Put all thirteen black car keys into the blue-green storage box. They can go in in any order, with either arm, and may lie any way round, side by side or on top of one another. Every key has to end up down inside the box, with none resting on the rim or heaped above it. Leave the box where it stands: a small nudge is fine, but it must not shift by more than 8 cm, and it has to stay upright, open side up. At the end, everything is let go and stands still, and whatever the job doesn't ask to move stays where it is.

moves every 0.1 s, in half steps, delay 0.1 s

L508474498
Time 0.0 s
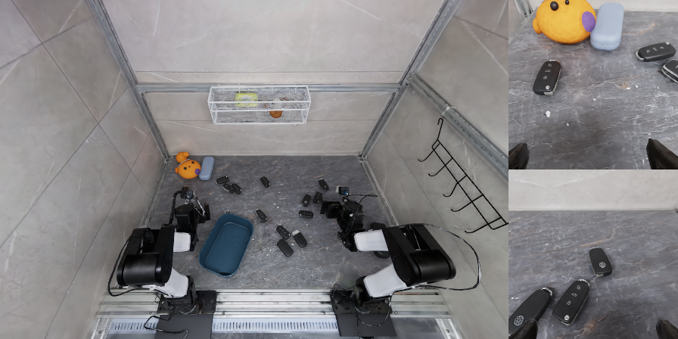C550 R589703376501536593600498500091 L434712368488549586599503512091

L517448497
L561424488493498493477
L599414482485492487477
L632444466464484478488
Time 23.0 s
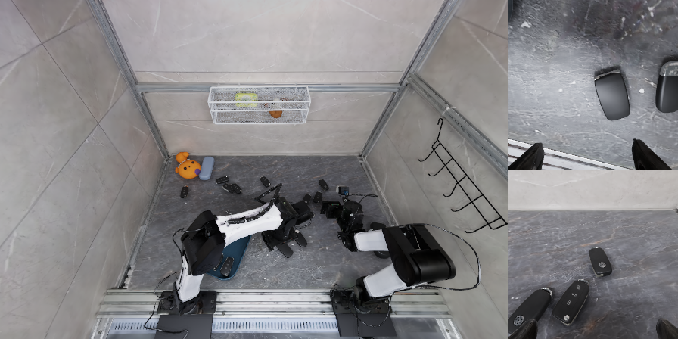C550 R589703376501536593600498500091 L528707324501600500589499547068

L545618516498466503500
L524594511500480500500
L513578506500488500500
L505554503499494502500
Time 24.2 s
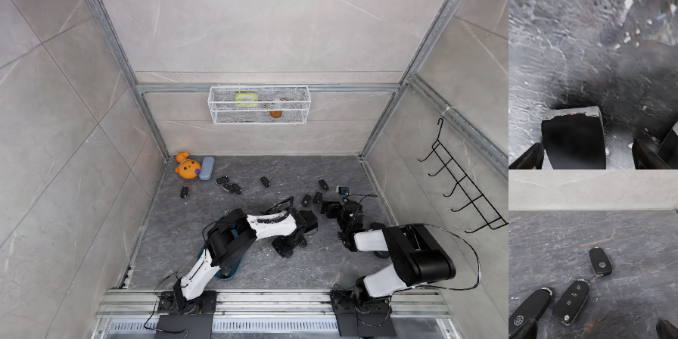C550 R589703376501536593600498500091 L534726326500600500581500558068

hold
hold
L500500500500500500460
L499500502500500500460
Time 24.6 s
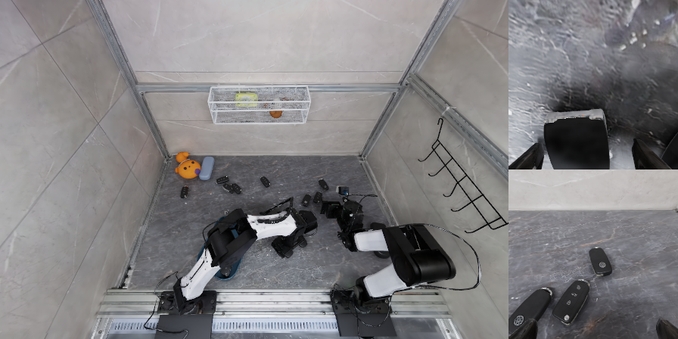C550 R589703376501536593600498500091 L534726326500600500581500559049

L499500502499500502463
L497500501499500502475
L498500499499500502475
L498500499499500502475
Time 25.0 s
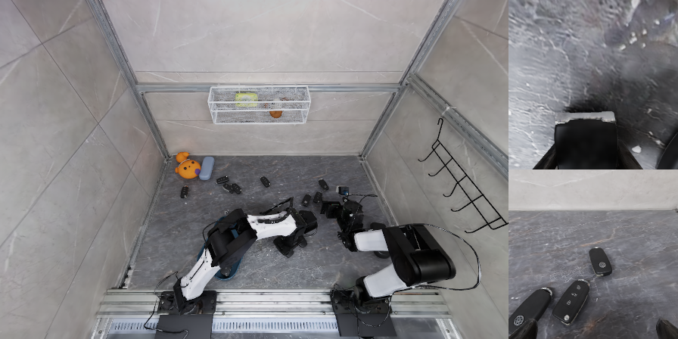C550 R589703376501536593600498500091 L534726326500600500581500559038

L496470499
L492438502
L468392508502520497490
L449352514504540491490
L408338522508566484490
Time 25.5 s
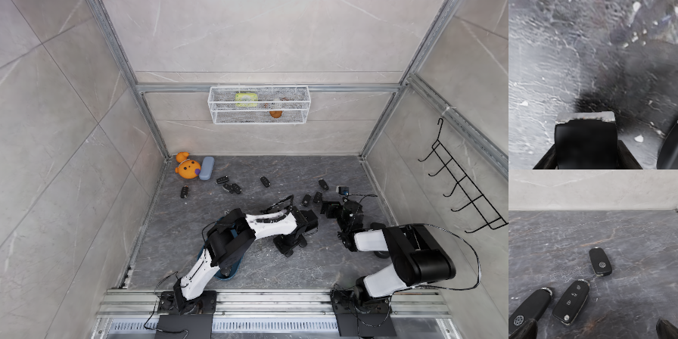C550 R589703376501536593600498500091 L532718326499600498585502553038

L373346530511584481490
L341400532513598485490
L335444534516608487490
L349480531518606488490
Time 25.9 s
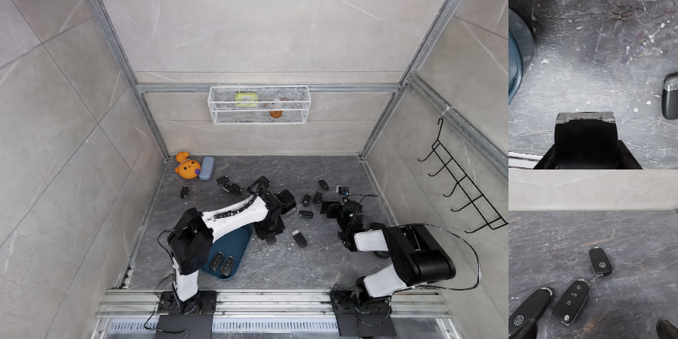C550 R589703376501536593600498500091 L507700331506600500598494519038

L374488536520602485490
L417524533523592480490
L445560531525582481490
L480588523521562483490
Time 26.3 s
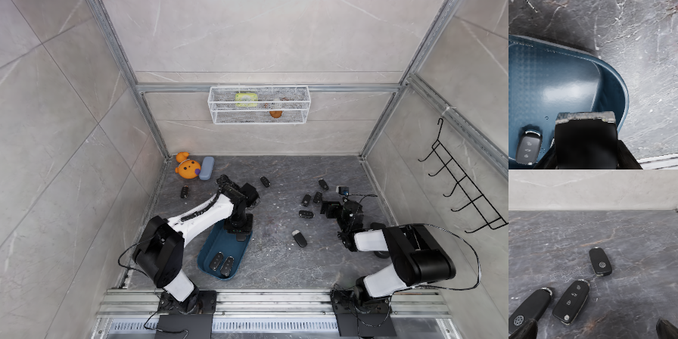C550 R589703376501536593600498500091 L485707332509600497598490480038

L507592529521542483490
L526570540524526482490
L528556541521514483490
L525524538520508485490
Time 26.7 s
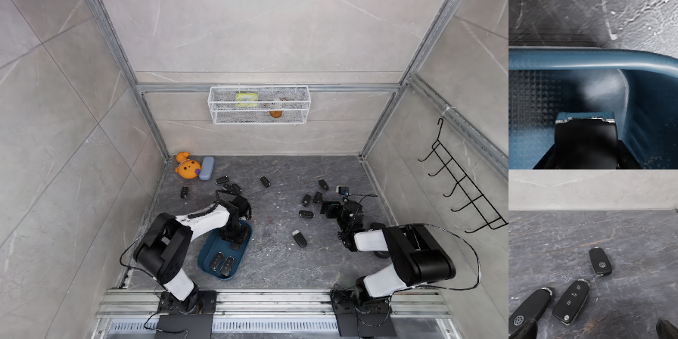C550 R589703376501536593600498500091 L483722331511599496593488465038

L523502537519504486490
L518490531515504488490
L513490523511502491490
L511490519510502492490
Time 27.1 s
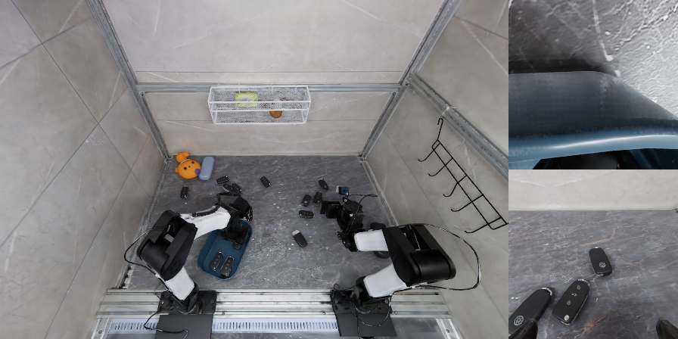C550 R589703376501536593600498500091 L485724333514599500592487463038

L509490518510502492490
L509490516507502493490
L505492511505502496490
L504492505
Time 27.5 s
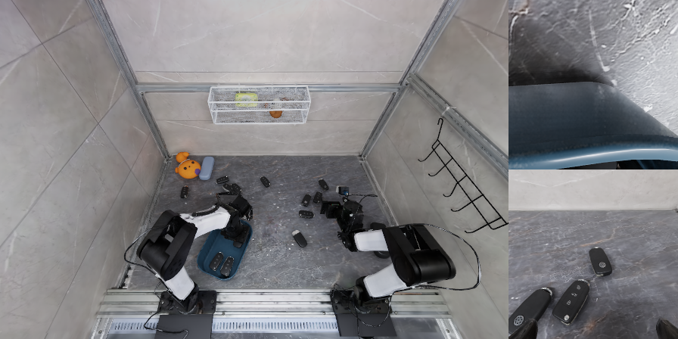C550 R589703376501536593600498500091 L486724335516599502591486462038

L502492504
L503494502
L502494501
L502494501
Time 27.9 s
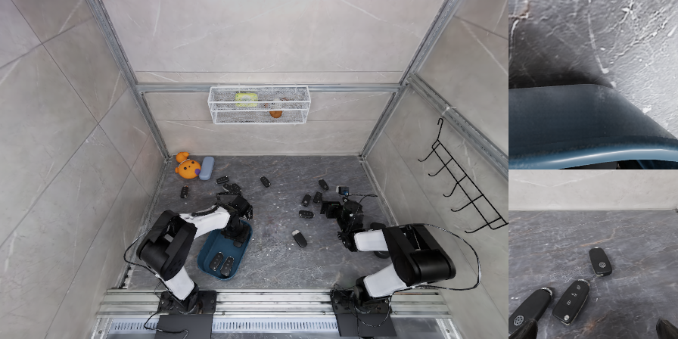C550 R589703376501536593600498500091 L486723335516599503591486461038

L502496501
hold
hold
hold
L500498500500498500514
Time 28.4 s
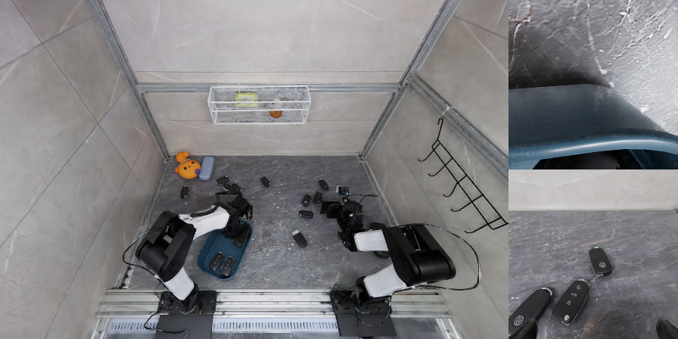C550 R589703376501536593600498500091 L486723335517599504591486461038

L500496500500498500510
L500466500500500500508
L500434500
L495390514502490504500
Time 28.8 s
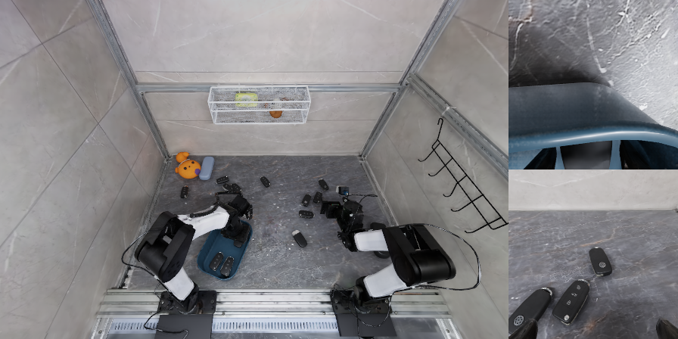C550 R589703376501536593600498500091 L486719336517598504591486461048

L490364522504480508500
L465388559504468515540
L444424587503458521540
L421472621502446526524
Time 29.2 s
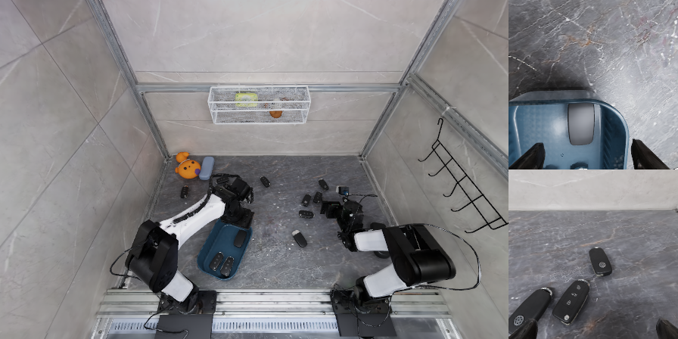C550 R589703376501536593600498500091 L487697347519597516594487470087

L416508643504438527500
L416522653509436526500
L419518663517434521500
L424518670524436518500
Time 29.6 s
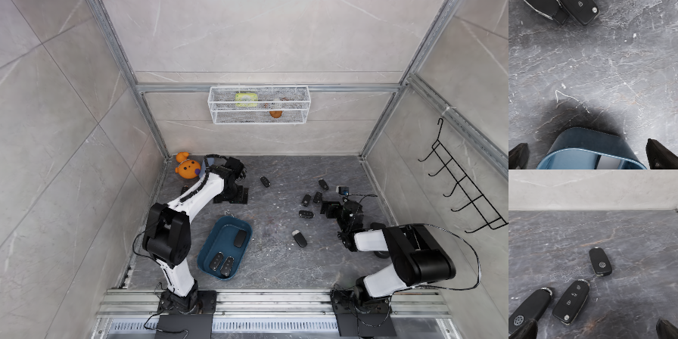C550 R589703376501536593600498500091 L476697372503597524600497500090

L425524676529438515500
L428546675527446513500
L428564671525452510500
L437584648516466508500
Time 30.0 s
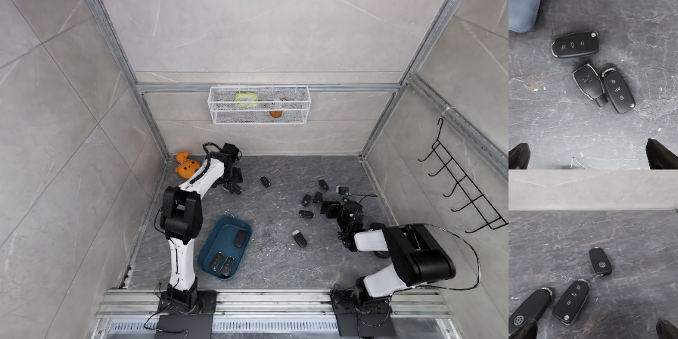C550 R589703376501536593600498500091 L467701399491593535596500526090

L445596625510478507500
L461594582506488506500
L475586551504494505500
L485558526504496505500
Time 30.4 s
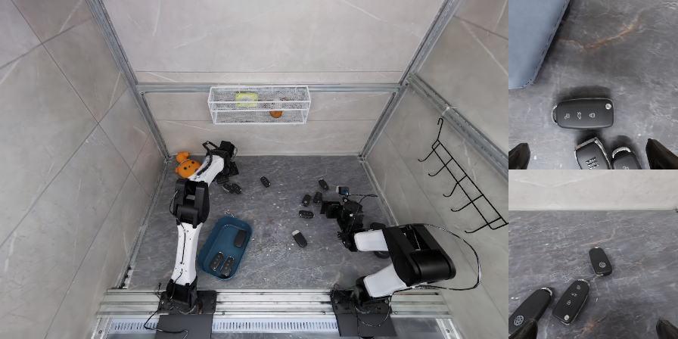C550 R589703376501536593600498500091 L461714413487592537594499535090

L489536519504496505500
L488532511501498506500
L487534505498498506500
L488534504497498505500
